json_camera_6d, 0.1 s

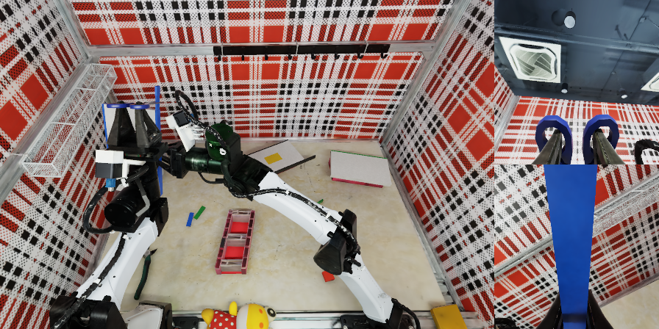R -225 -25 638, -99 -12 8, 12 -37 92, 16. L -212 -101 481, 3 -88 -47, 99 8 -8, 28. Camera 890, -1 -63 -77
{"right": {"position": [-0.225, -0.025, 0.638], "rotation": [0.077, -0.920, -0.384, 0.118, -0.374, 0.920], "gripper": 0.016}, "left": {"position": [-0.212, -0.101, 0.481], "rotation": [-0.110, 0.464, -0.879, 0.994, 0.078, -0.083], "gripper": 0.028}}

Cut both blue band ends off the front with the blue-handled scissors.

{"right": {"position": [-0.226, -0.023, 0.636], "rotation": [0.067, -0.918, -0.390, 0.108, -0.382, 0.918], "gripper": 0.000}, "left": {"position": [-0.210, -0.101, 0.485], "rotation": [-0.113, 0.446, -0.888, 0.993, 0.086, -0.083], "gripper": 0.000}}
